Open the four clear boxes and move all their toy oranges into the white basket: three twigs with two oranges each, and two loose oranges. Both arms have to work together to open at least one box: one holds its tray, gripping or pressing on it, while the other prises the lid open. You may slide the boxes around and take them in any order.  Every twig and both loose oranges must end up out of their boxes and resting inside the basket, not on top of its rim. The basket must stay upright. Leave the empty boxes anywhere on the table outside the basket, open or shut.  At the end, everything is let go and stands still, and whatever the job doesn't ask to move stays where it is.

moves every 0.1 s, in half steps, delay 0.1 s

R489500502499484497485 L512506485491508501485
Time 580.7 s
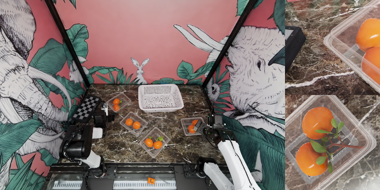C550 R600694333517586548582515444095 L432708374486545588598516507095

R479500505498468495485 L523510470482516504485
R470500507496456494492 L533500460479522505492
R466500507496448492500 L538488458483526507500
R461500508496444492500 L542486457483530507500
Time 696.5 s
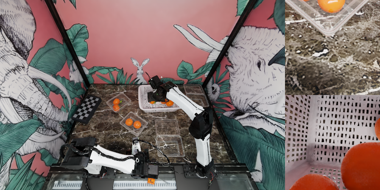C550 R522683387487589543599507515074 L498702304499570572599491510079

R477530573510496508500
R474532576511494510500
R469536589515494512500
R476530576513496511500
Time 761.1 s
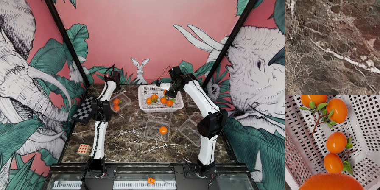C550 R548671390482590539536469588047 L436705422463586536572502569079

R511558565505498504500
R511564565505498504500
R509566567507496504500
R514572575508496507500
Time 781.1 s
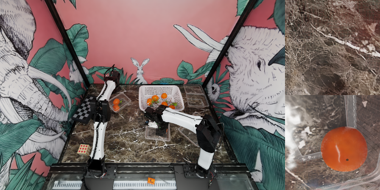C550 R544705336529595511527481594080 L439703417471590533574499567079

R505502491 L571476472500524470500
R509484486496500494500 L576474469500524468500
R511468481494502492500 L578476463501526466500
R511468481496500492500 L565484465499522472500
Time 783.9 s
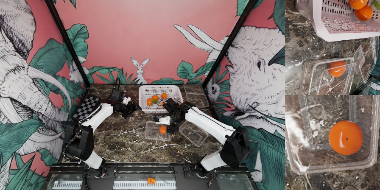C550 R550694335489599506518496598080 L496684357573565519564424514079

R501504503505484534500 L569466441505528460500
R499504502507482536500 L570464439506530458500
R500504500507482534500 L562466443505528461500
R500504500508482537500 L564468442505530461500
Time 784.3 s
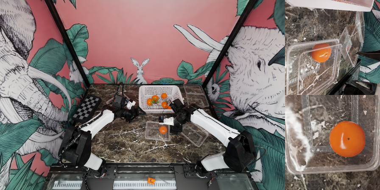C550 R553697335477597505515499599080 L504683347584554511553416506079

R502506501509480541500 L568474439507530460500
R502506501508482537500 L559478446505528466500
R503506499508484537500 L554490453506524470500
R501506498511484536500 L548496466507520475500
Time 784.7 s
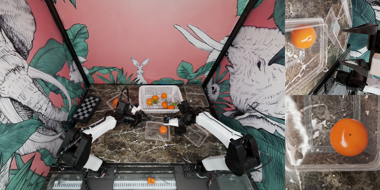C550 R556701335463593504511500599080 L511683339590543502543410500079

R501506496510486533500 L541506468503518478500
R501502496509490524500 L532512475499516485500
R499498497508492520500 L522516484497512490500
R499498496506496515500 L517522487494510494500
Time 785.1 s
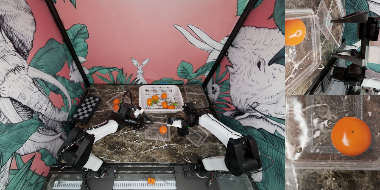C550 R559704335454589503509501600080 L516685335593537499537407496079

R500498494504498512500 L514524484493510496500
R500498494502498511500 L513524486492510497500
R500498494502498511500 L513522486492510497500
R500498494503500510500 L513520487492510497500
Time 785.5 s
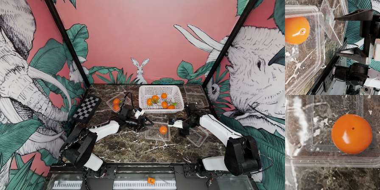C550 R560705335452588503509501600080 L516688334593538497537407498079

R499500491501500509500 L511522487492508497500
R498500493501500509500 L511520487492508497500
R498496495503500510500 L511516487495508496500
R496496494503498510500 L510510489495508496500
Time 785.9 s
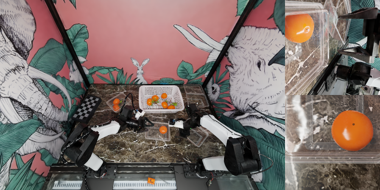C550 R561706335451587503510502599080 L517691333592538496538408499079

R494494494504496508500 L510508491495508496500
R494494494504496508500 L509508493495508496500
R494494494504498508500 L509508493495508496500
R493494496504498508500 L509506493495508496500
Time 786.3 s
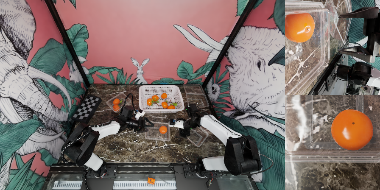C550 R561706335451587503510502599080 L517691333592538496538408499079

R493494496504498508500 L507502492497506497500
R496492501502498505500 L507494492499506496500
R498496499 L506492496
L503496499
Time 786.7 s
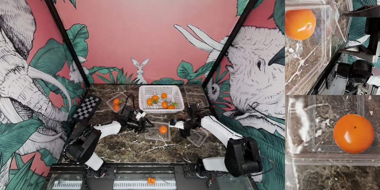C550 R560706334448585504509501600080 L518692332593537493537407500079

hold
hold
hold
hold
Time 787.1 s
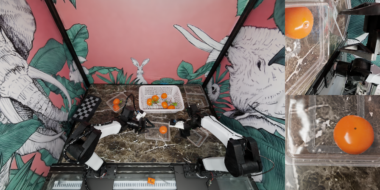C550 R560706334448585504509501600080 L518692332593536492537407499079

L504504501503500499500
L506510502503502497500
L504516499
L501520498
L498518495
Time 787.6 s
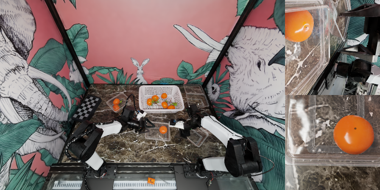C550 R560706334448585504509501600080 L519693333593536492535407498079

L498520493
L496522492
L496524492497500503500
L495524490
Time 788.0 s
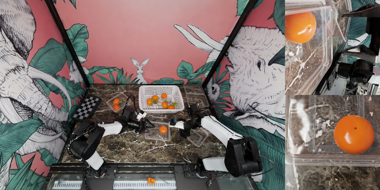C550 R560706334448585503509501600080 L519695333593535492535406498079

L494518492
L495516490
L494516492
L494516492
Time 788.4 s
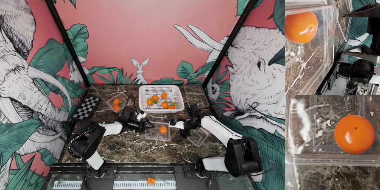C550 R560706334448585503509502600080 L519696333593535492535406498079

L494516492
L495516490
L494516492496500505500
L494516492494500504500
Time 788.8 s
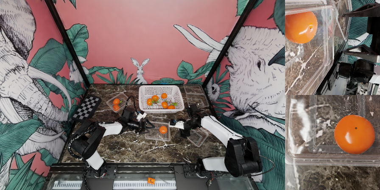C550 R560706334448585503509502600080 L519696332594534492534406497079

L496516492494498504500
L496516492494498504500
L496514494494498506500
L496514494494498506500
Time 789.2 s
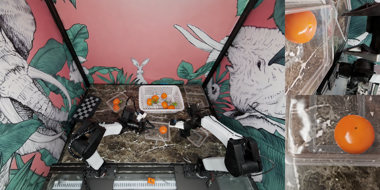C550 R560706334448585503509502600080 L519696332594534492534406496079

L496514494494498506500
L497512497494498504500
L497512497494498504500
L497512497494498504500
L498512495494500504500
L498510495494500504500
L498510495494500504500
L497510497494500504500
L497510497494500504500
L497510497494500504500
L497510497496500505500
L497502497
L497492497
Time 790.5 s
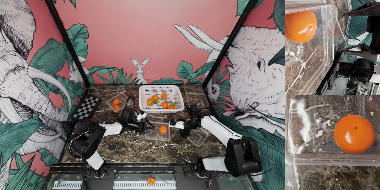C550 R560706334448585503509502600080 L519696332594534492534406497079

L495484496
L493474496497500503500
L485468499
L482462502503502499500
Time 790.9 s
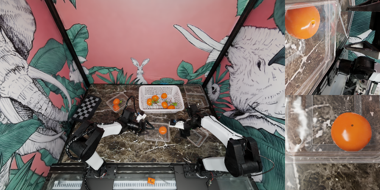C550 R560706334448585503509502600080 L518696330592537490537407501079

L473452505505502498500
L466444505508504494500
L462444512514504490500
L464444519522504484500
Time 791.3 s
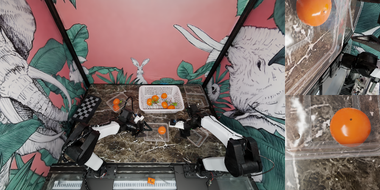C550 R560706334448585503509501600080 L512696327590542487543410509079

L470446526531506479500
L475448529534506476500
L483460530536506476500
L489470532534504476500
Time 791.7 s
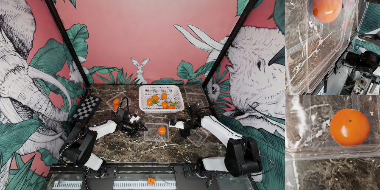C550 R560706334448585503509501600080 L506697327589543488544411510079

L499480534533504478500
L506484538531502477500
L512476540531502477500
L515468541531502477500
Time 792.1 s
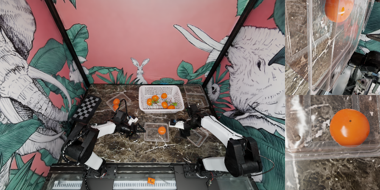C550 R560706334448585503509501600080 L503703326589543488544411510079

L519460543531502479500
L520460541528502480500
L524460536524502481500
L526460534524500481500
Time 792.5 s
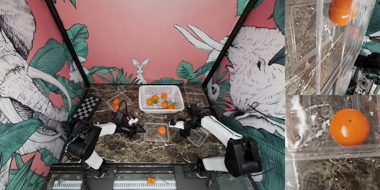C550 R560706334448585503509501600080 L504705327590542489543410509079

L525456532524502481500
L526454530525502483500
L526454530525502483500
L523456531525502483500
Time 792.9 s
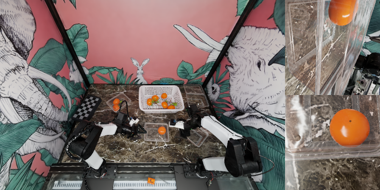C550 R560706334448585503509501600080 L506705326590542488543410510079

L518456534525502483500
L515456537525500483500
L515456537525502483500
L515456537525502483500
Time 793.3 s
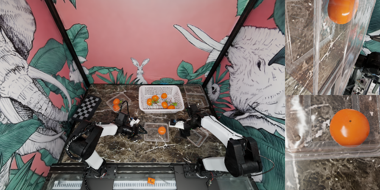C550 R560706334448585503509501600080 L506705326590542488543410510079

L515454537527502484500
L515454537525502483500
L512458532522502484500
L511466523519502488500
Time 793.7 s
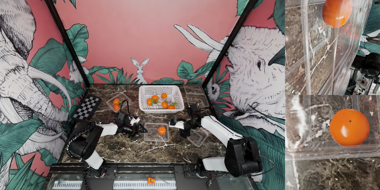C550 R560706334448585503509501600080 L507703328591540489541409506079

L506478513513502492500
L502486507508500494500
L501490504505500498500
L499494502
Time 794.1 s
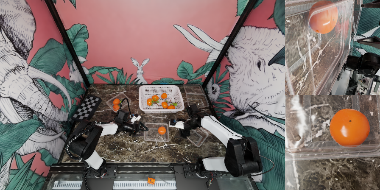C550 R560706334448585503509501600080 L509701330593537490537407500079

hold
hold
hold
hold
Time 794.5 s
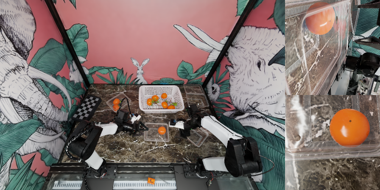C550 R560706334448585503509501600080 L509700330593536491536407499079

hold
R487516508506494502500 L500498494500490500500
R475532517514488503500 L499496489501480498500
R476554513510492501500 L498502482498484499500
R480572502504496501500 L499512485495492502500
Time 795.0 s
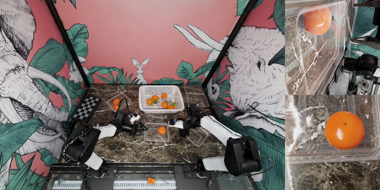C550 R559707336447585505507498600080 L508699329594535495535406499079

R482562496498500499500 L501514496496496505500
R477546492496500499500 L499516496496496505500
R477526494 L499516496496496505500
R480520491496500499500 L499516496496496505500
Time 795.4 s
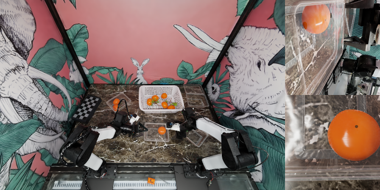C550 R556715335447585504505499600080 L508698328594534496534406499079

R484516492 L499516496494496504500
R482516490 L500516494494496504500
R482514492 L500514494496498505500
R482512496 L499510496
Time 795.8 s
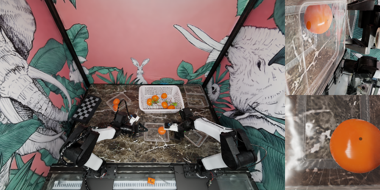C550 R553716335448585503504499600080 L508699328594535497535406500079

R482512496 L500506500
R482512496 L499504502
R487510495 L504502501498498499500
R489508494497498501500 L510500501
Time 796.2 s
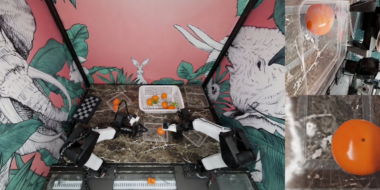C550 R551716334449586502505500600080 L508700328593536498536407501079

R489506494 L515500501
R489504494 L517500500
R487502495498498506500 L519500500
R484500497499498508500 L520502498
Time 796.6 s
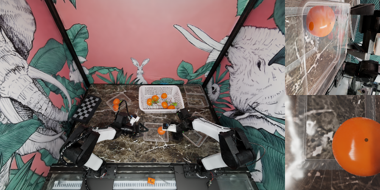C550 R552717334451587502505501600080 L509700329593537499537407503079

R482500496499498508500 L523502495
R482498496499496510500 L526502492503506499500
R480496497499496510500 L522502491503508499500
R478494497500496513500 L520502490503508499500
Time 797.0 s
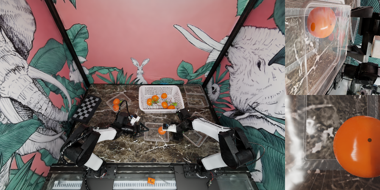C550 R553718334453588502506501600080 L510700329593537500537407504079

R477492499502496513500 L518502491501508498500
R477492499502496513500 L518502491501508498500
R477492499500496513500 L518502491501508498500
R477492499500496513500 L518502491501508498500
R477492499500496513500 L518502491501508498500
R477492499502496513500 L518502491501508498500
R477492499502496513500 L518502491501508498500
R477492499502496513500 L518502491501508498500
R477492499500496513500 L518502491501508498500
R477492499502496513500 L518502491501508498500
R477492499502496513500 L518502491501508498500
R489492496500494513500 L512500485501510498500
R502492494500494513500 L505498479498512499500
R499492496500496513500 L489498475498514499500
R498494495501498511500 L473500474498516499500
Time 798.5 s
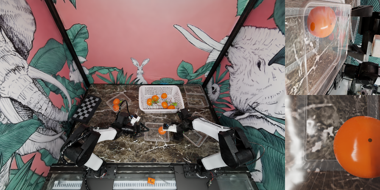C550 R553718334451587502505501600080 L510700328593537500537407503079

R500496494500498506500 L455494478499514496500
R507500492 L445488487502510494500
R509502493 L460488488502510494500
R510504491 L468490489504508495500
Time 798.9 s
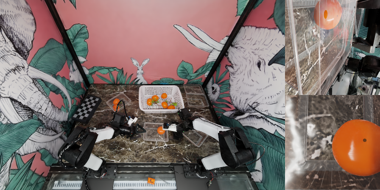C550 R551717334447585502504500600080 L503701327592538497538408503079

R511504491 L474490495504506493500
R509504493 L476488502506504494500
R508500496 L484488509506502494500
R507500498 L494490511504502493500
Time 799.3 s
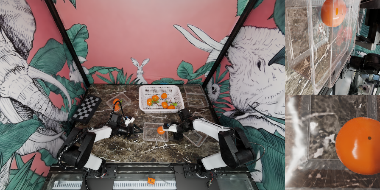C550 R552717334447585501503501600080 L499702327592539497539408503079

R505500498 L499488510504502493500
R505502498 L505486510503502492500
R503502497 L511486510503500492500
L512488508500500494500
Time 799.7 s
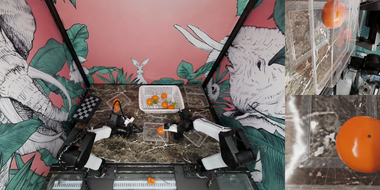C550 R552717334447585501503501600080 L499702328592538498538408502079

L514492503499502496500
L515498494497504497500
L510500495
L505502498
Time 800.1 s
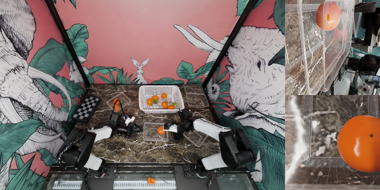C550 R552717333447585501503501600080 L500700328593537498537407501079

hold
hold
L501504498
L501504498
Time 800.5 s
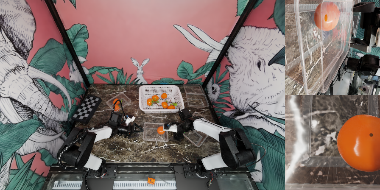C550 R553717333447585501503501600080 L501700328593536498536407501079

L501504498
hold
hold
hold
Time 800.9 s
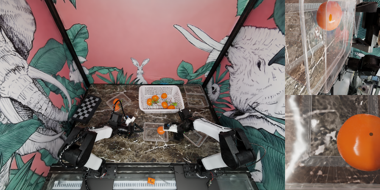C550 R553717333448585501504501600080 L501701328593537498537407502079

hold
hold
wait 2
R504500501 L507496504
R510500501500502500500 L514494509503502499500
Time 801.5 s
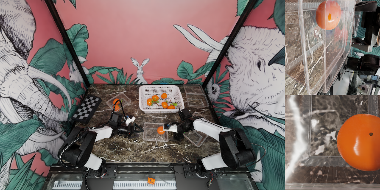C550 R553717333448585501504501600080 L501701328593536497536407502079

R508500501 L519494511
R504500501 L523490512
R496500499 L525488513
R496500501500502500500 L525490513
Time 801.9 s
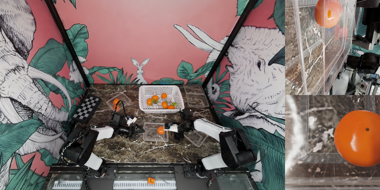C550 R554717334448585502505501600080 L503701327593536495536407502079

R491500501 L516494514
R486500504 L508498513504496501500
R480500504 L502500513503496503500
R479500505 L500502513503496503500
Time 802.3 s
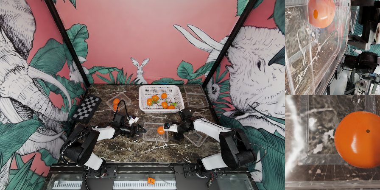C550 R553717334448585502506501600080 L506700327594534494534406501079

R478500507 L500500513503496503500
R478500507 L500500513503496503500
R478500507 L501500515503494503500
R478500509 L501498515503494503500
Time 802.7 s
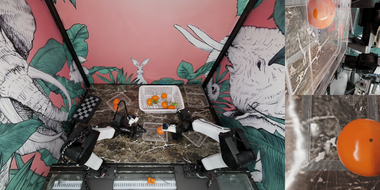C550 R550717333448585502505501600080 L506701327594535494535406501079

R483500507500500500500 L509496516504494501500
R489502507 L516494514
R495502509500498500500 L522496510
R499502508 L523496506
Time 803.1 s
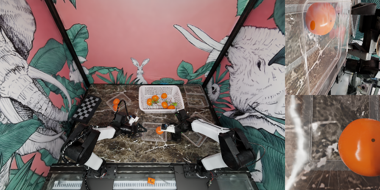C550 R549717333449586502505501600080 L507701328593536497536407502079

R502500507 L525494502
R502496507501496504500 L527494501
R500496506502496507500 L527494501
R497494508502496507500 L525494500
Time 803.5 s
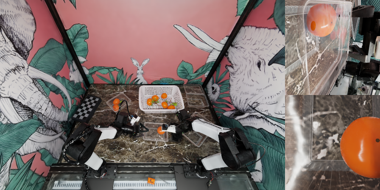C550 R552718332451587501506502600080 L510701329593536498536407502079

R492494506502496507500 L521496501
R491492507501496509500 L520496496
R491492507501498509500 L522500493500504500500
R493492508501498509500 L515502493
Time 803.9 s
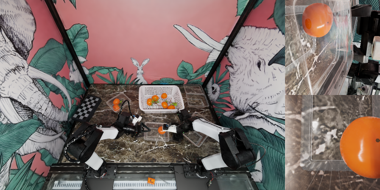C550 R553718333451587501506502600080 L513700329593536497536407501079

R492492506502498507500 L509502499
R490494505502498507500
R490494505502498507500
R490494505502498507500
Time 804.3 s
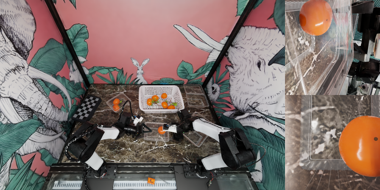C550 R553718333451587502506501600080 L514701328593536496536407501079

R490494505502498507500
R490494503502498507500
R493496502
R495498502
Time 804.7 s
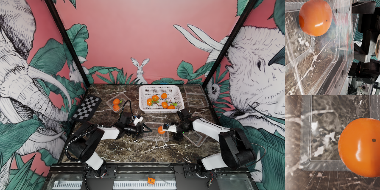C550 R552717333449586502505501600080 L514701328593536496536407501079

hold
hold
hold
hold
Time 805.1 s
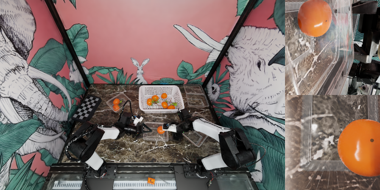C550 R551717334447585502505500600080 L514701328593536496536407501079

L497496497
R501502498 L491494495
R500502494496500499500 L493488496
R502504488494498498500 L493480496
R512490477491496497500 L494468498
R524478466485494495500 L494454504
R534444467485496495500 L496440511
